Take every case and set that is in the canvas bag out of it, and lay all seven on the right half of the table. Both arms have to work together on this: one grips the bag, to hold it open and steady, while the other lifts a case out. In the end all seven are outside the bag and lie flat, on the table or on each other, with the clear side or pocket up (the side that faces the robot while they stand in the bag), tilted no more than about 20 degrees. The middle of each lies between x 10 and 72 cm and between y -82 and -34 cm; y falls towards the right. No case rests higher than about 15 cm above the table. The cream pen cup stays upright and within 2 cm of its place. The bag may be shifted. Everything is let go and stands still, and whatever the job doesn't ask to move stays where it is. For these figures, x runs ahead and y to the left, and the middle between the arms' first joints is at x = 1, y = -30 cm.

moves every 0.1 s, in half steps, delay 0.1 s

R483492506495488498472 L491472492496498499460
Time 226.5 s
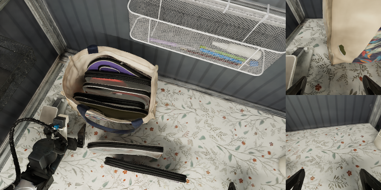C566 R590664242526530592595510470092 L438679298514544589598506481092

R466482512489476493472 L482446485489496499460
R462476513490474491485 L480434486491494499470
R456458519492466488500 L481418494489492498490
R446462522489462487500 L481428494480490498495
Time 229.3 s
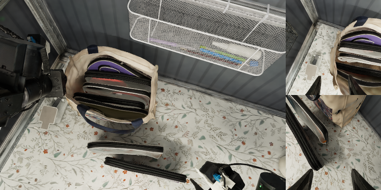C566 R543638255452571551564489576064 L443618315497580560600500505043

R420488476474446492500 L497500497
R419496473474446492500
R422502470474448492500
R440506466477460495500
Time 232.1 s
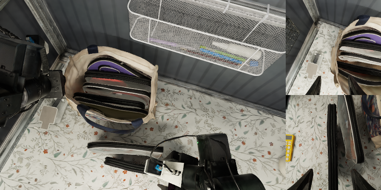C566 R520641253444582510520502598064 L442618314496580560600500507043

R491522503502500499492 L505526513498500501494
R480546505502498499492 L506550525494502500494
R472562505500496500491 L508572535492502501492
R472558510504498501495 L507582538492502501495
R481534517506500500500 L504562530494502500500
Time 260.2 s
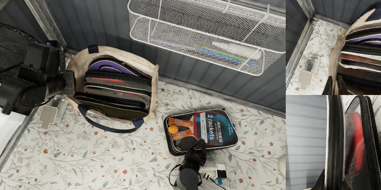C566 R564677281552516584505597478019 L443635323496582557600501505008

R519504500506512498490
R517502501506512498490
R517502501506512498490
R519502500504512499490
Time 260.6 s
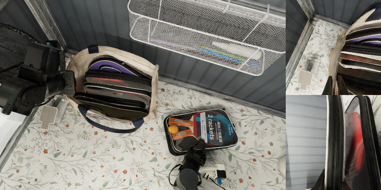C566 R564678282552516584505598479019 L443635323496582557600501505008

R518500498503512497490
R515500495501510497490
R515498495501508497490
R513498494501506497490
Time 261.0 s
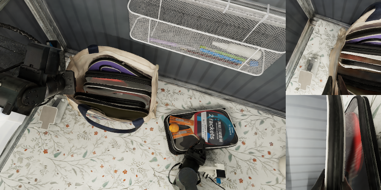C566 R564678282554515583504598480019 L443635323496582557600501505008

R511498494499506498490
R511498494
R508498497
R504498499
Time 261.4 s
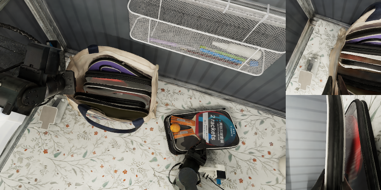C566 R565678281556514582504598480019 L443635323496582557600501505008

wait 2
R496498501
R496498501
R496498501
R496498501
R496498501
R496498501
R496498501
R496498501500498500524 L500498500500502500493
R496498501500498500524 L500496500
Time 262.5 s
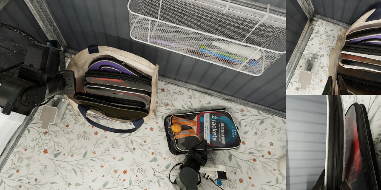C566 R566678281557515581505598479022 L443635323496582557600501505008

R482496477487498498520 L502492499501506502493
R465492453475498496500 L504488499501510504493
R453474436467500496500 L504484499501516504493
R441452433469500496500 L506478500500520506493
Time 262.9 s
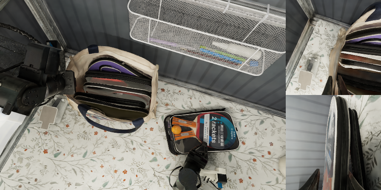C566 R564680275557523579509594466042 L443635323496582557600501505008

R457430447480496498500 L508474499501524508493
R478428453487494498500 L511470496501528510493
R494430458491492499500 L511468490501530510493
R496432463489482493500 L512462485502534512493
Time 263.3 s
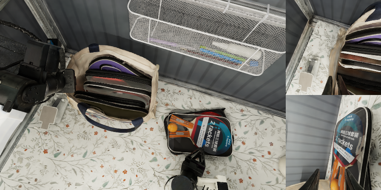C566 R559664269555526580511592462042 L444634325497582557600501503008

R493438468483472489500 L513456483503538514493
R490454476483468487500 L514456480503538514493
R482452483482462485500 L517448475503542516493
R472452486481454481500 L522444471504548518493
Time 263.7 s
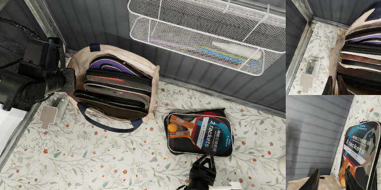C566 R560650265548524584522590462042 L444633325498582557600503499008

R464450487480450477500 L527440468505550520493
R458446489481446475500 L532440464505552520493
R446454491482446472500 L539438459506554519493
R437458494481446470500 L545438457506556519493
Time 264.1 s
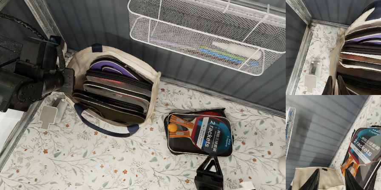C566 R558639263534524591541583463042 L445631324499582558599507491008

R427454497485446469500 L551436451506558519493
R419446498488446470500 L554432441506560519493
R412444496492446471500 L558432436506562519493
R407446494492448471500 L560428429506562519493
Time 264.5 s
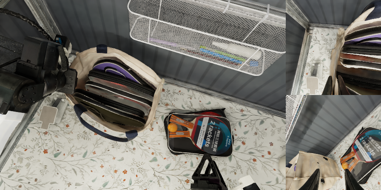C566 R552633262520526594560573467042 L447629324501581559598511483008

R400450492492448469500 L562426422508562518493
R399452490492448469500 L563424417509562520493
R401452487493448468500 L563426413508562518493
R400454485493450468500 L560428414508560518493
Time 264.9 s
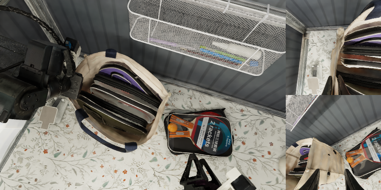C566 R539625262501528596579558482042 L454625319505580560594517469008

R399456484494450470500 L557432413510558516493
R397458482494450470500 L555434414510556516493
R399464482494450470500 L556436411510556516493
R397472482493450468500 L558436410511556515493
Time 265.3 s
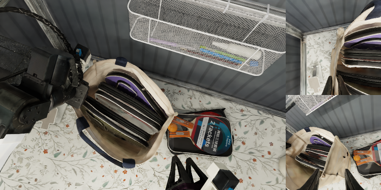C566 R526616260486530594590544500042 L461621313509579561588522458008

R396482485493450467500 L557438407511556513493
R394490486491452467500 L556440405511556513493
R395494483491452467500 L555442407511554513493
R396492480491452467500 L553446412510552511493
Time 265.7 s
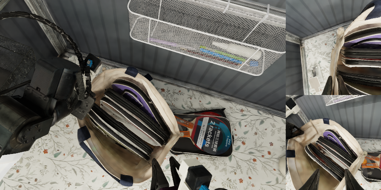C566 R515611260474534590594528517042 L466618306513577562582526450008

R423498484490464478500 L539452428508544510493
R429502484491466480500 L531456435507540508493
R433506483492468482500 L526458440506538506493
R429502484492468482500 L524458439506536506493
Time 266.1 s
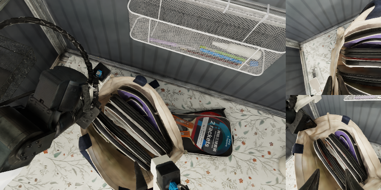C566 R505608258464540584593513533042 L471616301516576562577530444008

R440502485492474490500 L522460442506536506493
R447502486493476492500 L522462442504536505493
R453506486492478494500 L519464443504536505493
R449504488492480494500 L519464445504534505493
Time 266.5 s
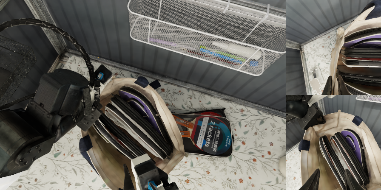C566 R500607258460544581591506542042 L472615300517576563576531443008

R451504487492480496500 L519464443504534505493
R453502486493482498500 L521464444502536506493
R456502488493482498500 L519466445502536506493
R454502488493482498500 L519466445502536506493
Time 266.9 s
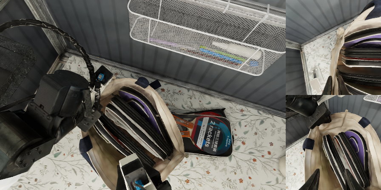C566 R496606257458546578588501547042 L472615300517575564576531443008

R456502488494484500500 L519464443502536506493
R462506488494486502500 L519466443502536506493
R468508488493490504500 L514468449502532506493
R471506491494492506500 L510472456501528504493
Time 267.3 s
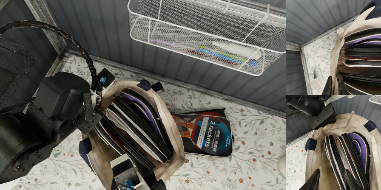C566 R495606257457547577587499550042 L474614298518575563573532440008

R471506491494492506500 L507472464503524503493
R471504491494492506500 L507472466503524503493
R475504494494494506500 L504472469503522503493
R484502497496496506500 L503476478503516501493
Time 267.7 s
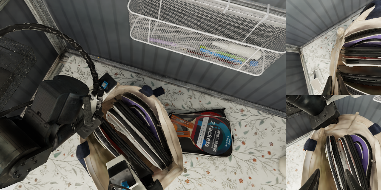C566 R492607256454548575585500553042 L474613294521576561568533435008

R493500498 L501480489504510499493
L501482504507502496493
L503484514508496493493
L503486516508494493493
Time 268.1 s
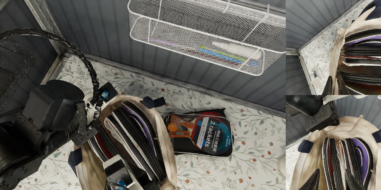C566 R491607256452548573585502553042 L474613291524578558563533430008

L501486516506494494493
L503486516506494494493
L503486516506494494493
L505486513506494494493
L505486513506494494493
L505488513506496494493
L505488513506496494493
R486524509501494504500 L505488513506496494493
R472550516501488508500 L505488513506496494493
R470556519501488508500 L505488513506496494493
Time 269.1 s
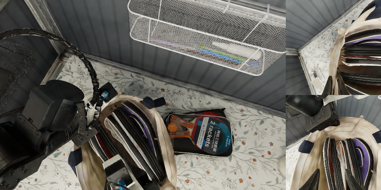C566 R489608256450547573584504555042 L474613291524578558563533430008

R463572523501486508500 L505488513506496494493
R458570527504484511500 L504488511506496494493
R464554525505486513500 L504488511504496494493
R467552526504488511500 L504490511505496496493
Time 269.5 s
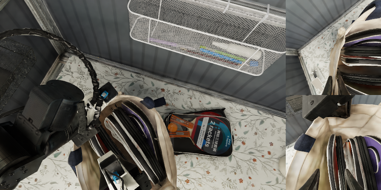C566 R484620258444547568579507560042 L474613291524578558563533430008

R471546527506490511500 L504490511505496496493
R480534522507494508500 L505490509505496496493
R484540520504496505500 L503490509505496496493
R486536520 L504490511505496496493
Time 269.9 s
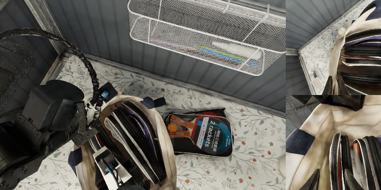C566 R480626261440545566577509564042 L474613291524578558563533430008

R486538520 L504490511505496496493
R492534513 L503490509505498496493
R493534511 L503490509505498496493
R495532510 L503490509505498496493
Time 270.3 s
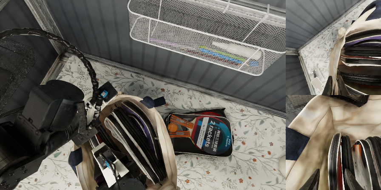C566 R478629264439544567577509564042 L474613291524578558564533430008

R495532510 L505490509505500496493
R494536508 L505490509505500496493
R494538506 L505490509506500498493
R494536506 L507490508506500498493
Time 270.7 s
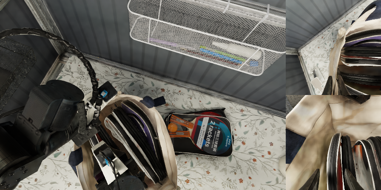C566 R477630265439543567576509564042 L474613291524578558564532431008

R493534504 L505490509506500498493
R494528502 L505492509
R496524499 L504496507
R497522499 L504496507
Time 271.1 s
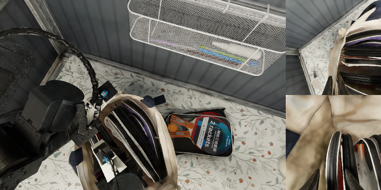C566 R476632266439543567576509564042 L475612291524577559565533431008

R499522498 L504496507
R499522498 L504496507
R499520498 L504496507
R498512501 L504496507
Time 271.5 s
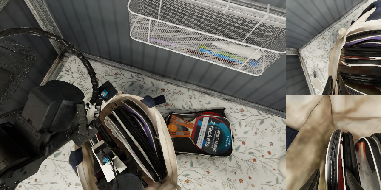C566 R476635266439543567576509564042 L475612291524577559565533431008

L504496507
L504496507
L504496507
L504496507
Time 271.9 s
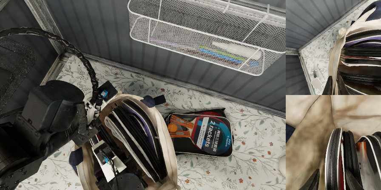C566 R476635266439543567576509564042 L475612291524577559565533431008

L504496507
L504496507
R502502499500500500460 L504496507
R502502499500500500460 L504496507
R502502499500500500480 L504496507
R489504487495496504488 L504496507
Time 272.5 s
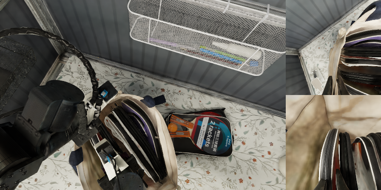C566 R478634268442542570578507562012 L475612291524577559565533431008

R487504486495494504488 L504496507
R487504486495494504488 L504496507
R491486486493500504490 L504496507
R494468487493504504490 L504496507
R499452485492508507490 L504496507
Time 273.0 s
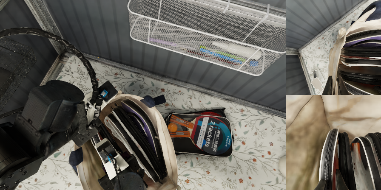C566 R478634268442542570579507561012 L475612291524577559565533431008

R503436484492510509490 L504496507
R519422483492510513490 L506496506
R533408480491508518490 L504496507
R547394478492506526490 L504496507
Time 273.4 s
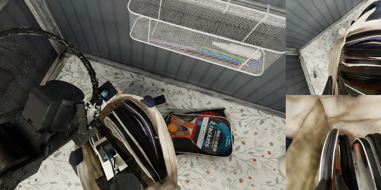C566 R478631267443543570581512558012 L475612291524577559565533431008

R556384477494502532490 L504496507
R563382481494500538490 L504496507
R567382486496500544490 L506496506
R573382490495500548490 L504496507
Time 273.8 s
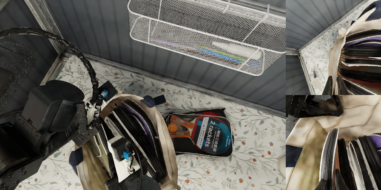C566 R485621266437538568578528556012 L475612291524577559564533431008

R578382493495502548490 L504496505
R581382496495504548490 L502496506
R586370498497504547490 L500496506
R572374494504506537490 L496496508
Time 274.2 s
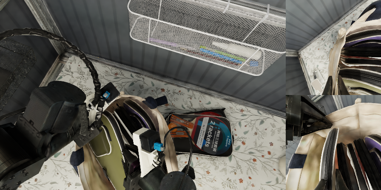C566 R493616268431532565571548552012 L476612290525577559563533430008

R582356498507510533490 L494496508
R563360493516508522490 L492494509
R576350499514510523490 L492494509
R563362498520510516490 L494494508
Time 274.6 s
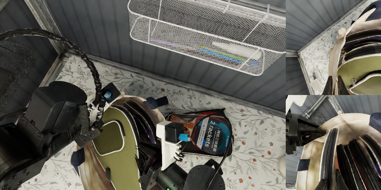C566 R501611269429529564565561545012 L476612291525577559563533430008

R577362503520510516490 L496494508
R585370507520512514490 L501494502
R591382511517512511490 L504496501
R573404509517512507490 L506496500
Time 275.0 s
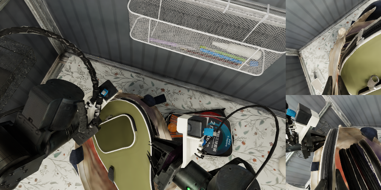C566 R509599270427522565560568544012 L475612292524577559564533431008

R561422505514510504490 L506496500
R557438506511510502490 L504496501
R560438509511510502490 L504496501
R564438514513512502490 L504496501
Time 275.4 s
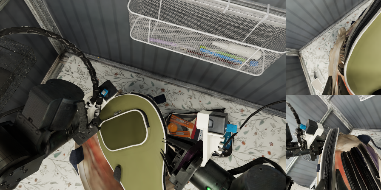C566 R514594270426519564556571543012 L475612292524577559564533431008

R558446514513512500490 L504496501
R549454515512510498490 L504496501
R548460515510510499490 L504494501
R548460517510512499490 L504496501
